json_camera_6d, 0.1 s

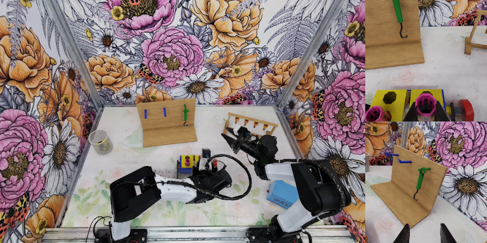R 196 50 856, -75 -50 43, 64 -72 28, 33. L 89 173 852, -1 -49 87, 100 2 2, 19. Camera 880, 0 -65 -76
{"right": {"position": [0.196, 0.050, 0.856], "rotation": [-0.166, -0.480, -0.862, 0.638, -0.718, 0.277], "gripper": 0.033}, "left": {"position": [0.089, 0.173, 0.852], "rotation": [0.024, -0.871, -0.491, 1.000, 0.017, 0.018], "gripper": 0.019}}

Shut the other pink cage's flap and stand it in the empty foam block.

{"right": {"position": [0.196, 0.050, 0.857], "rotation": [-0.166, -0.481, -0.861, 0.638, -0.718, 0.278], "gripper": 0.034}, "left": {"position": [0.089, 0.180, 0.860], "rotation": [0.022, -0.871, -0.491, 1.000, 0.017, 0.015], "gripper": 0.005}}
